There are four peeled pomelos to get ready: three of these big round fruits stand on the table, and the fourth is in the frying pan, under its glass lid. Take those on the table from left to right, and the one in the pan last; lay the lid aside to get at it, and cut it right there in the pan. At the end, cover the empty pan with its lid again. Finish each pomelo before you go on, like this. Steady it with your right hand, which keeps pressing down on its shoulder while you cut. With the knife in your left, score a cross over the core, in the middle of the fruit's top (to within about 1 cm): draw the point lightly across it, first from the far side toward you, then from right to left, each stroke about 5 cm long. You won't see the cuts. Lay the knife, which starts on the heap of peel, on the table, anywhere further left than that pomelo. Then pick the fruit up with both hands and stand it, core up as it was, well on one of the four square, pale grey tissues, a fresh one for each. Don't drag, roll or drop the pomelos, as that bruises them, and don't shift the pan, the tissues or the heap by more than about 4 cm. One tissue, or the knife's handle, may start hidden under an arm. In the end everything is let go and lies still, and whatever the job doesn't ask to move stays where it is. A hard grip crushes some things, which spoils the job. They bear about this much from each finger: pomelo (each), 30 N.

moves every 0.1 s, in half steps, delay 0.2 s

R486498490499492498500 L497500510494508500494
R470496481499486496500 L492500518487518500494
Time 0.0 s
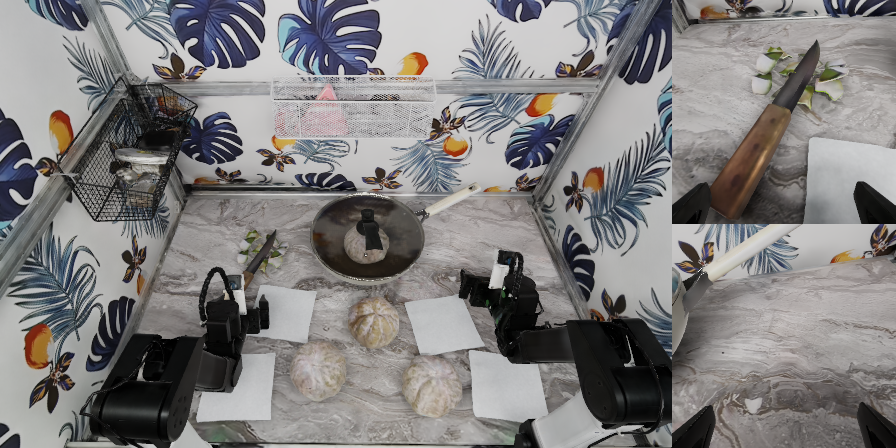C549 R588698376501541591599514493093 L438705363493543590600505505093

R435492458497470492494 L486496542475538501482
R404484442497454491494 L483490558465556502485
R379482425495438487491 L491492557460568502480
R366486415492432484494 L504512541453574500487
R359496407487426481491 L518542508451564499489
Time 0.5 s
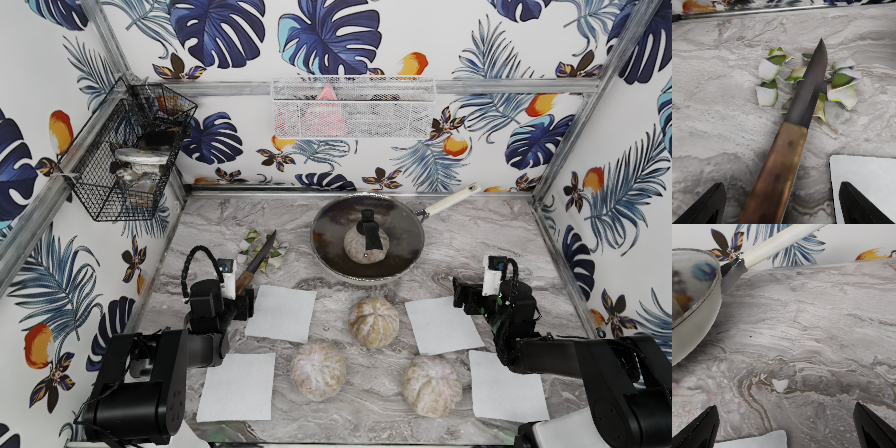C549 R579697370489541590599512507087 L431701372503551586600507492071

R359506401484426480494 L525550487456552497495
R364512399483426478491 L528538473468536495500
R364508399483426478494 L521524477481524494500
R364494403486428480492 L515510484490516495500
R363482408491428482494 L508504493497510497500
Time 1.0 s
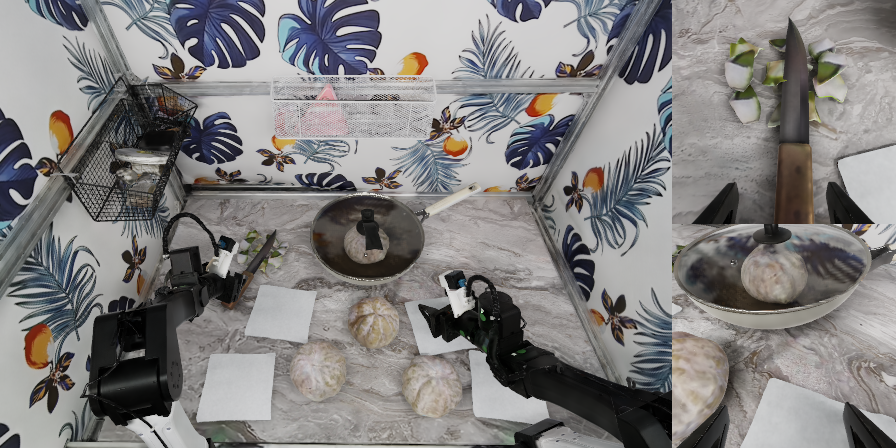C549 R551694353454548574586504551073 L431704378525568569593503463057

R365480407492428484491 L506498500499508496500
R369484406491428482494 L503496503501506497500
R374490406489430481492 L503496503
R376490407491432482495
R395492417492440484494
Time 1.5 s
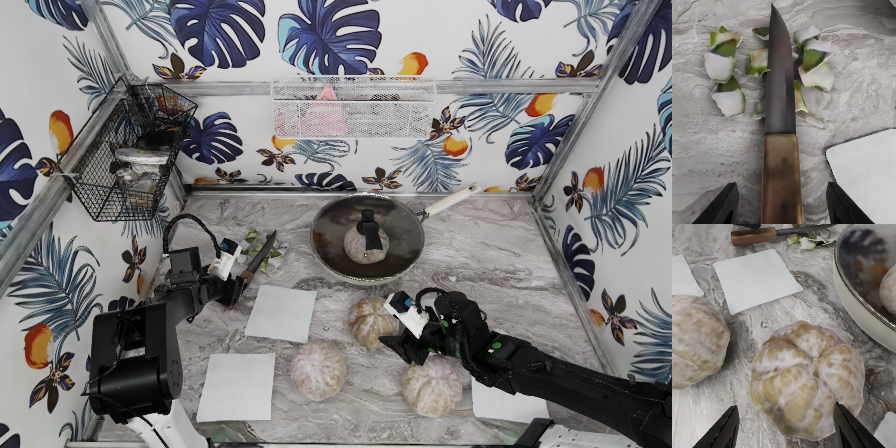C549 R522691335431558542552500585060 L432705377529570566591501459057

R409492427493446486500
R437494444494458489500
R454494457495468493500
R476496470496480495500
R486496480497486497500
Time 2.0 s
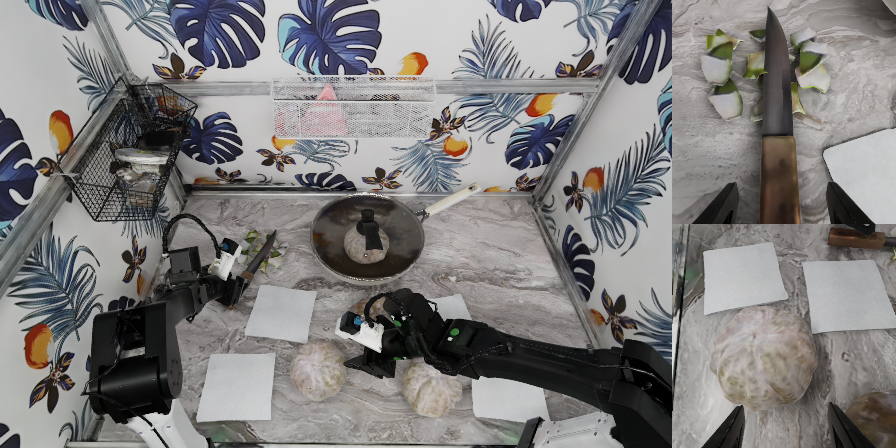C549 R502689322426566515521500598054 L432705377530569565591500458057

R491494488498492501500
R490492491498492501500
R490492491499494503500
R491492493499494503500
R492492495
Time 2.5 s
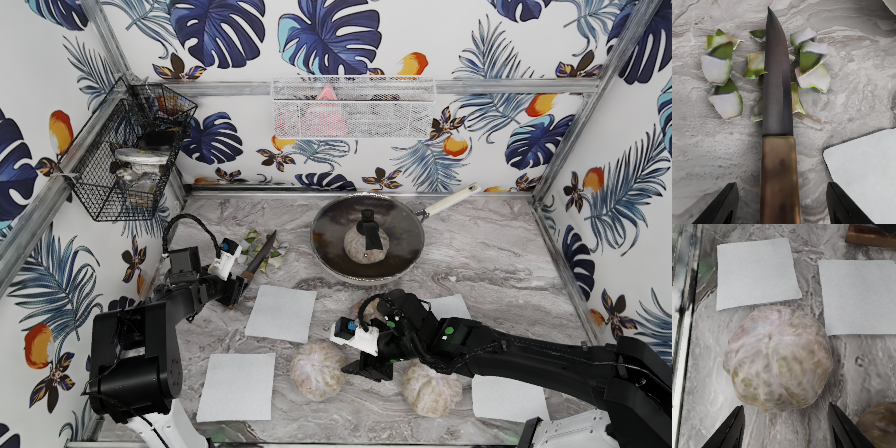C549 R501690320427568511516501599054 L432705377530569565591500458057

R492494496
R495496498
hold
hold
hold
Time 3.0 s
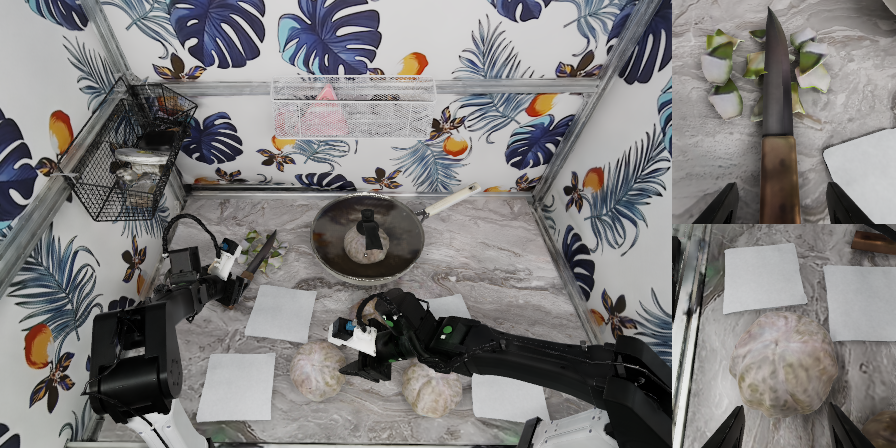C549 R500689319426567509513502599054 L432705377530569565591500458057

hold
L500516504
L501532508
L505548513
L508554516
L511544517
L511532517
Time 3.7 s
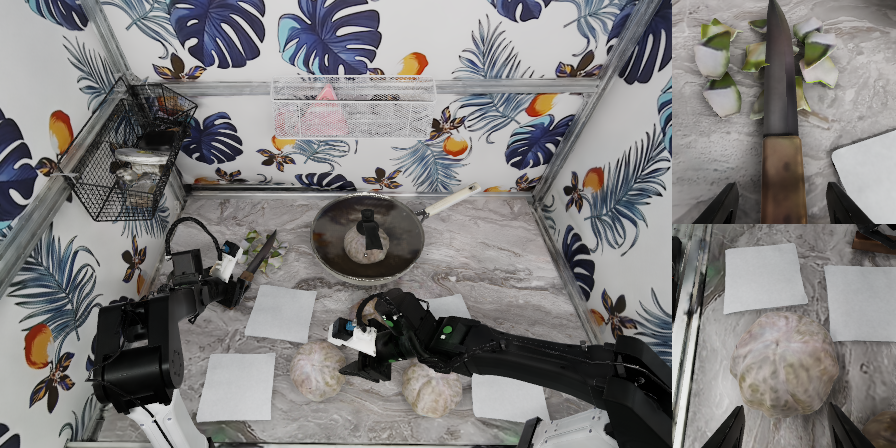C549 R500689319426567509513502599054 L432710378530570565591500458057

L511514513503500501489
L510504509503500501489
L507498506503498501494
L507498506
L508500504
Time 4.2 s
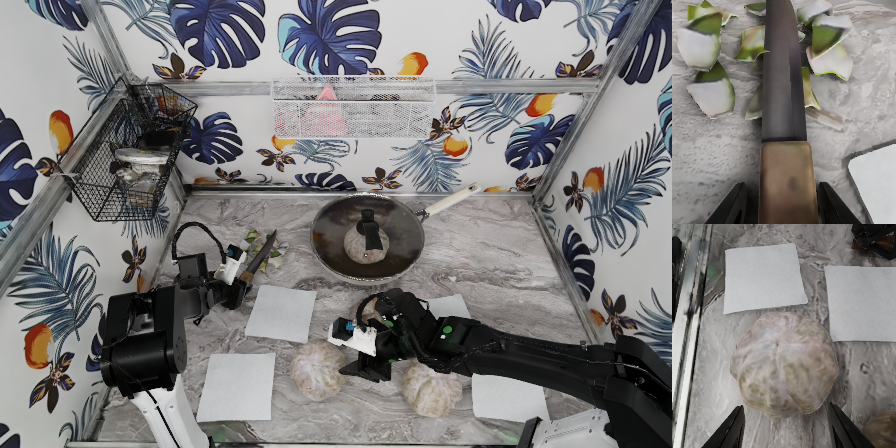C549 R500689319426567509513502599054 L432715380531570565591500458047

L507500502
L504502500498500501460
L502502499498500501460
L500502500498500501471
L500502500498500501471
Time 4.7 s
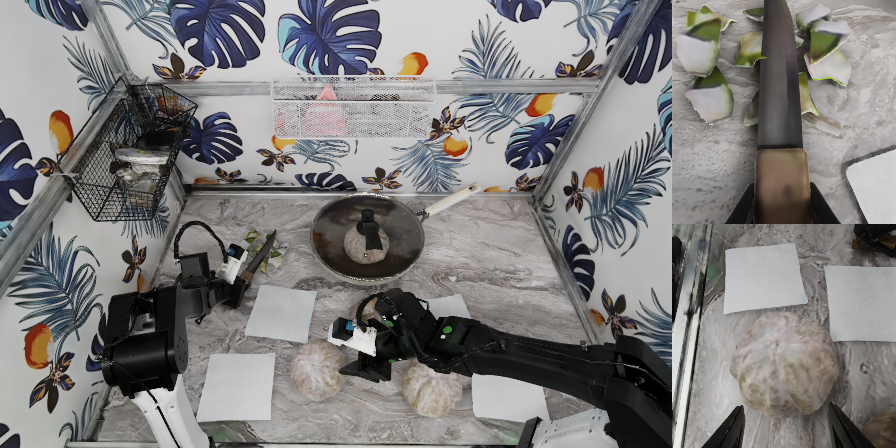C549 R500689319426567509513502599054 L433715381530569566591500458030

L500502500498500501471
hold
hold
hold
hold
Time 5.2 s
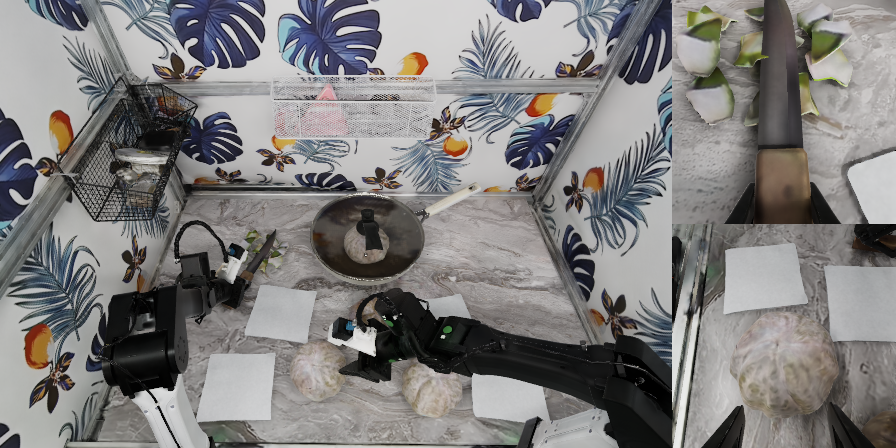C549 R500689319426567509513502599054 L433715381530569566591501458030

L504484494
L508466493
L513434478500504504490
L518404463500508506490
R492512501 L522382426504524522490
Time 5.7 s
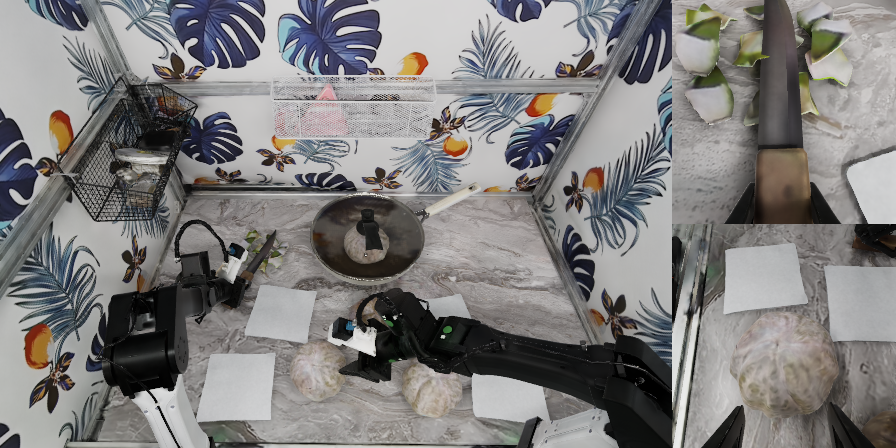C549 R500689319426567509513502599054 L434714380530571564591500458030

R484524502 L519374395504538535490
R473536502 L520386365502550546490
R467540504 L523406342494558553490
R474534505 L524426329489560557490
R483530506502504506500 L523434325485562559490
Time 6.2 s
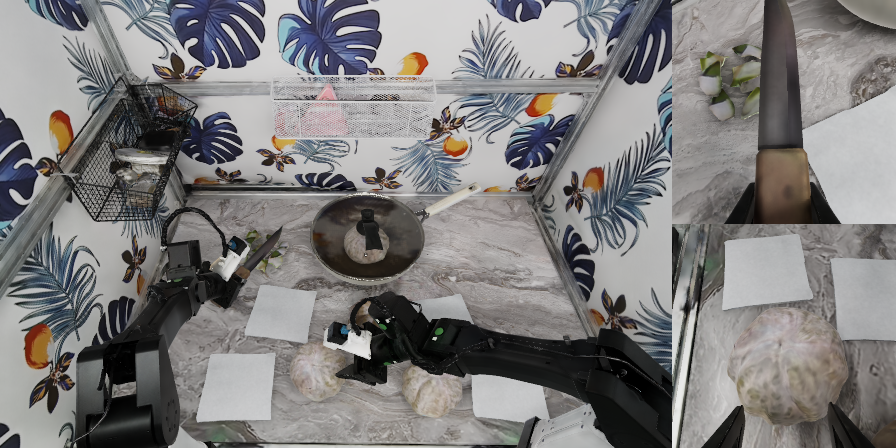C549 R497693319428569507512503599054 L437691367527573562582516445030

R494524507501504504500 L521430326485562559490
R501528502 L516420330488564560490
R506532500 L516416334490562559490
R512538498 L511418334490560559490
R515538499 L509434345488554554490
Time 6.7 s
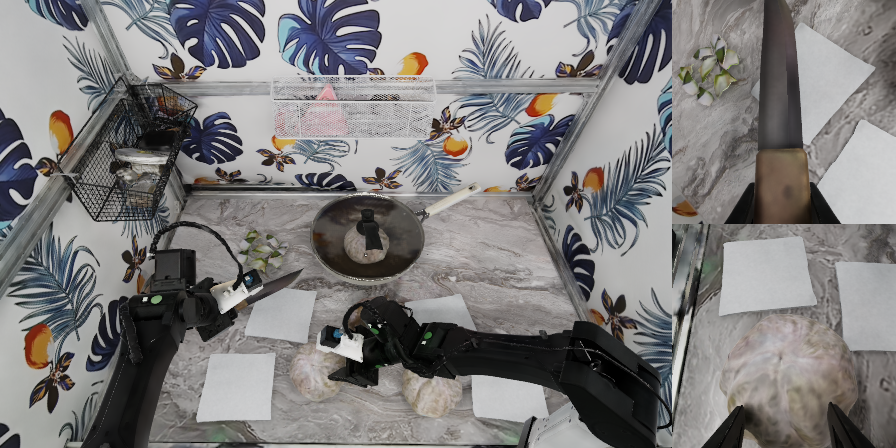C549 R494696319425566506511503599054 L442673338519584551547537420030

R515538501500506494500 L503448358486546548490
R516538503499506492500 L507486393486534537490
R516538503499506492500 L513514425488522530490
R518538502499506492500 L512534457492510520490
R518538502499506492500 L508542482495500510490
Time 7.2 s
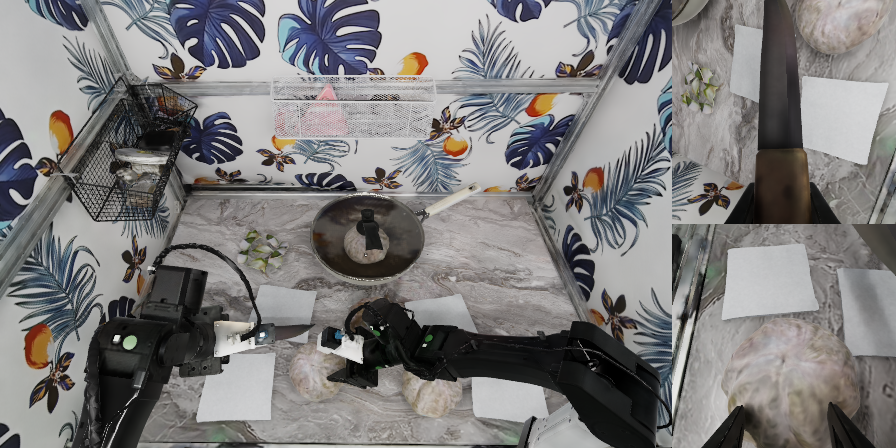C549 R493696318423564506510503599054 L448659315510589544506543410030

R518538504500506489500 L498530494500492504490
R518538504500506487500 L496512501504492500490
R518538504500508487500 L497500503506494500490
R518538504500508487500 L499500503506496498490
R518538504500506487500
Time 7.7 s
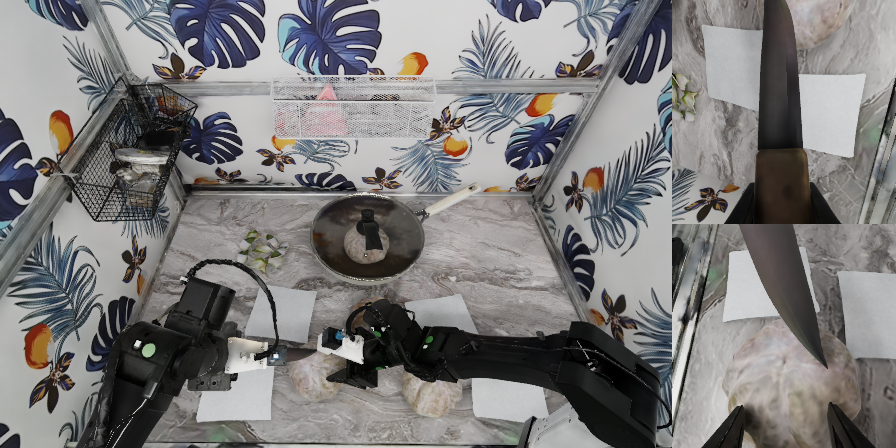C549 R493696318422563506509502600054 L450665311505592539499539408030

R518538504500506487500
R518538504500506487500
R518538504500508487500
R518538504500508487500
R518538504500506487500
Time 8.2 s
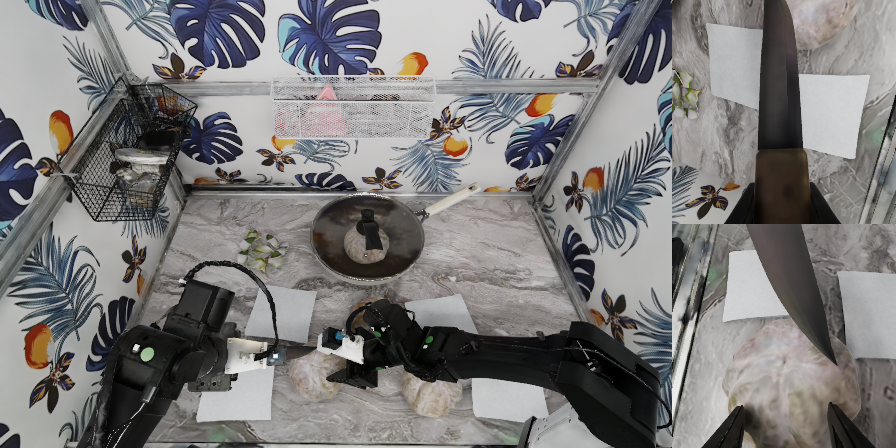C549 R493696318422563506509503600054 L450665311505591541501541409030

R518538504500506487500
R518538504500506487500
R518538504500508487500
R500500500500500500500
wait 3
R500506500 L498506501
R500512500 L496512500
R500516500 L494516500
R500520500 L492516503
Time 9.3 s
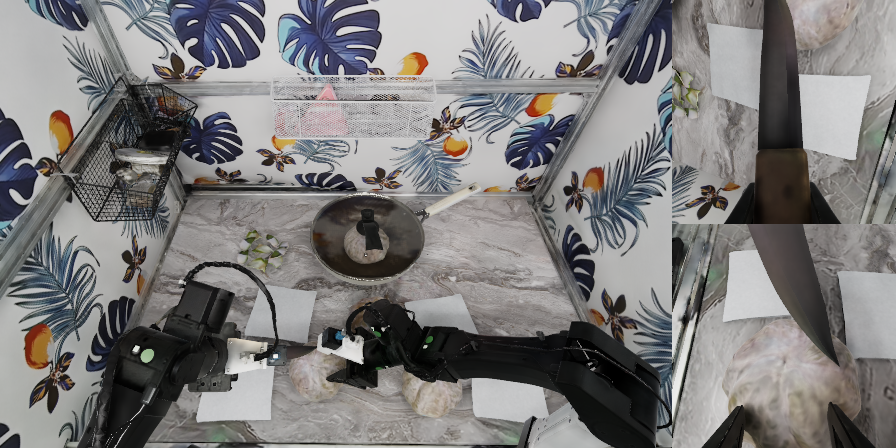C549 R493696318422563506509503600054 L450665311505591541501541409030

R503522501 L492518503
R505522502 L495522504
R508522504 L497522503501506497490
R508522504500504496500 L497518503501506497490
R508522504500504496500 L497518503502506499490
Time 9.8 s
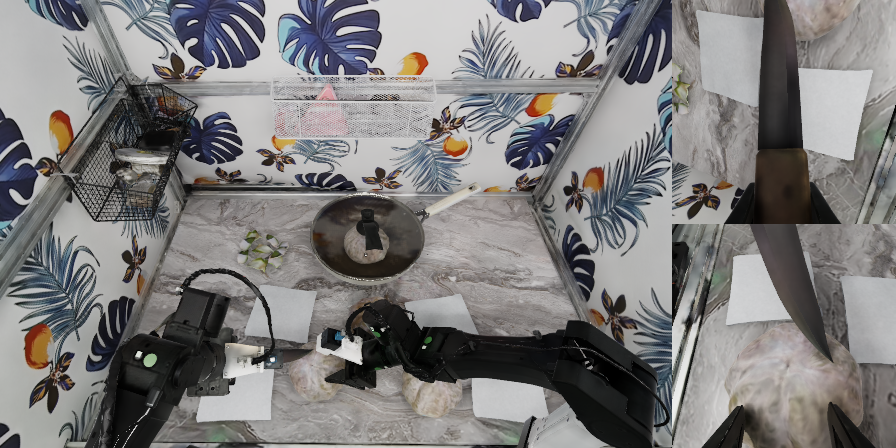C549 R492696318421561504508503600054 L447670311503591541503540409030

R510522503500504496500 L496520501500508500490
R510522503500504496500 L499516498498508501490
R510522503500504494500 L500512496496508501490
R510522505500504494500 L501508485494506502490
R510522505500504494500 L500506477494506502490
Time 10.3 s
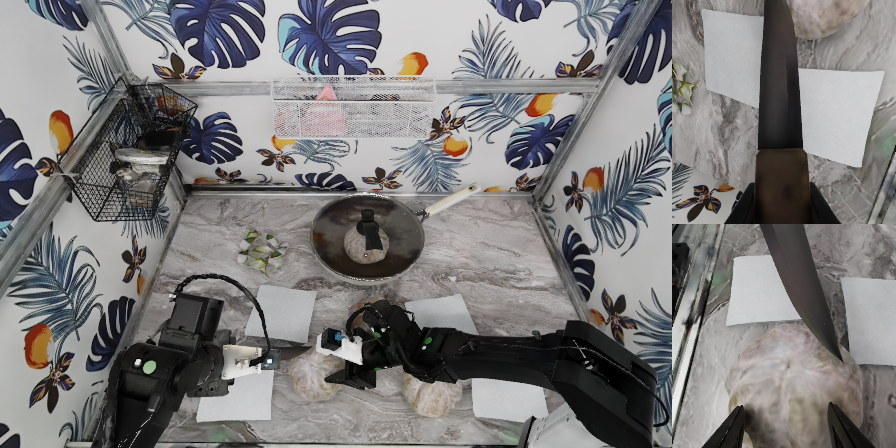C549 R492696318421561504508503600054 L447672313505590544504543410030

R510522503500504494500 L500506466494506502490
R510522503500504494500 L499506456492504501490
R510522505500504494500 L499508451492504501490
R510522503500504494500 L498510448490504502490
R510522505500504494500 L498516448491504503490
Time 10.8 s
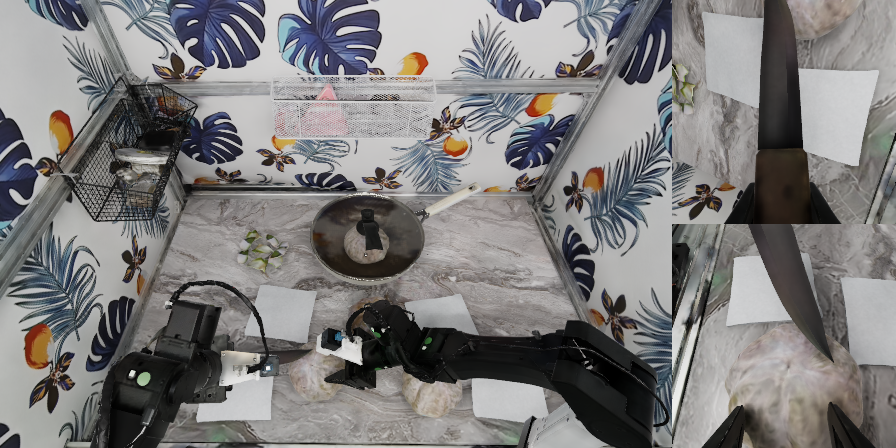C549 R492696318421561504508503600054 L447671310505589545503545411030

R510522505500504494500 L497518446489502504490
R510522503500504494500 L495518453491500503490
R510522503500504494500 L492514462492498503490
R510522505500504494500 L491500471491498503490
R510522505500504494500 L493484475489500504490
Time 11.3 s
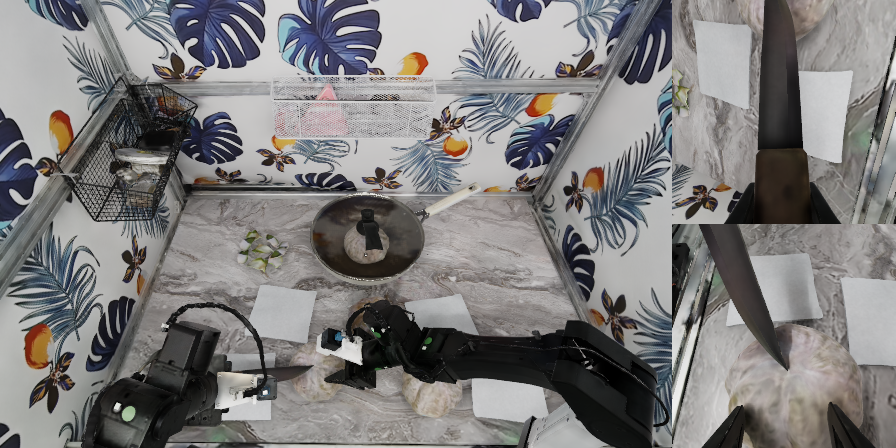C549 R492696318421561504508503600054 L447672303507589546501546411030

R510522505500504494500 L499466485489500504490
R510522505500504494500 L507452495493500505490
R510522505500504494500 L525464514
R510522505500504494500 L535482525
R510522505500504494500 L533496526496494501490
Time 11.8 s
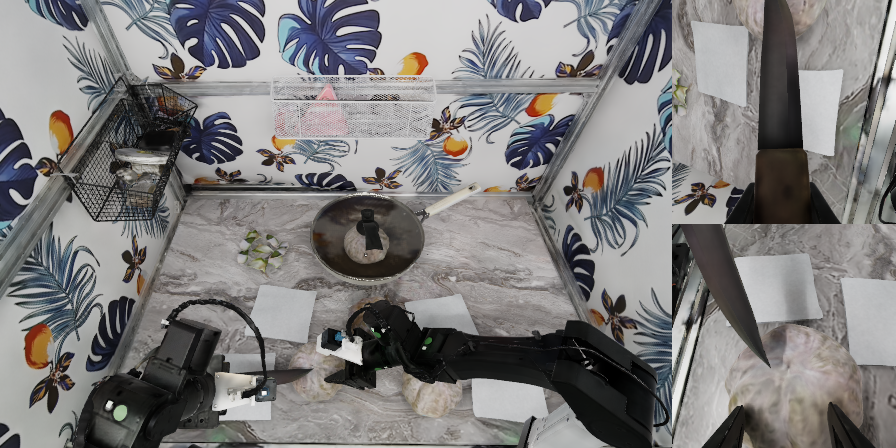C549 R492696318421561504508503600054 L448667301507590543500543410030

R510522505500504494500 L529492532500492500490
R510522503500504494500 L516486526506492498490
R510522505500504494500 L509482518508494497490
R510522505500504494500 L502484512508496499490
R510522505500504494500 L501484508506498500490
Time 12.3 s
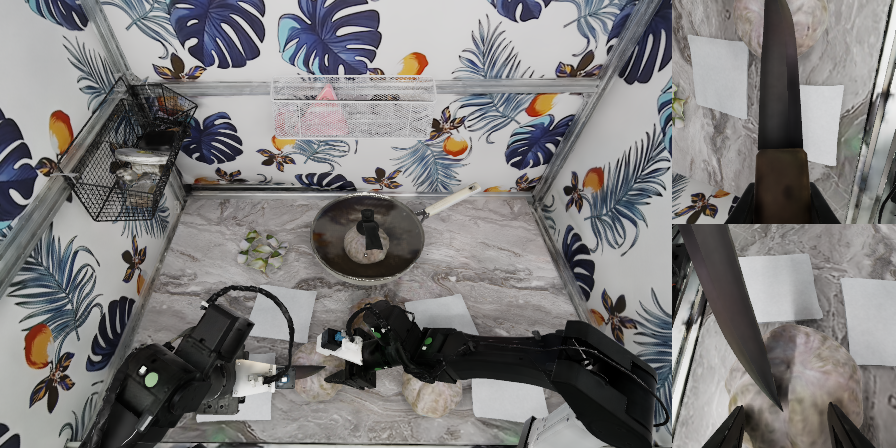C549 R492696318421561504508503600054 L454668304506592539500539408030

R510522505500504494500 L503486508
R510522505500504494500 L502486506
R510522505500504494500 L502488506
R510522505500504494500 L500492504
R510522505500504494500
